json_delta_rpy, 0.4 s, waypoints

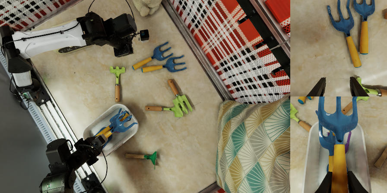R 180 -89 134, 66 9 -75, 12 -99 -1, 23. L 485 182 125, 36 -15 -92, -37 -93 0, 37. Camera 401 -72 892, 3 5 -100, 85 -52 0

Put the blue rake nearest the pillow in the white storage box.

{"right": {"position": {"x": -8.7, "y": -4.7, "z": -16.2}, "rotation": {"roll": 3.2, "pitch": -4.3, "yaw": -2.1}, "grip": 0.00}, "left": {"position": {"x": -0.2, "y": -0.3, "z": 0.2}, "rotation": {"roll": -0.1, "pitch": 0.0, "yaw": 0.0}, "grip": 0.44}}
